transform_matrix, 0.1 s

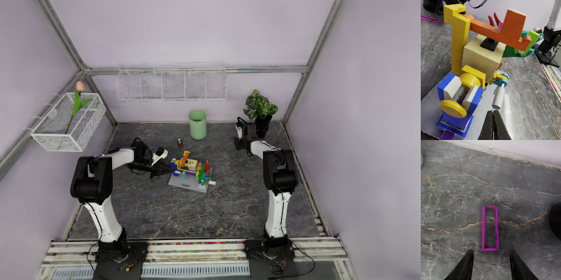R 539 -239 59, 67 14 -73, 25 -97 4, 44. L 328 129 101, -7 -94 -34, -95 -5 31, 0. Camera -117 -55 878, 63 -1 -77, -2 -100 0
right matrix: 0.696 0.253 0.672 0.539 0.212 -0.967 0.144 -0.239 0.686 0.042 -0.727 0.059; gripper: 0.044
left matrix: 0.309 -0.949 -0.066 0.328 -0.346 -0.048 -0.937 0.129 0.886 0.313 -0.343 0.101; gripper: 0.000

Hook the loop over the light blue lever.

right matrix: 0.671 0.278 0.687 0.547 0.200 -0.960 0.194 -0.237 0.714 0.007 -0.701 0.052
left matrix: 0.309 -0.949 -0.066 0.328 -0.346 -0.048 -0.937 0.129 0.886 0.312 -0.343 0.101
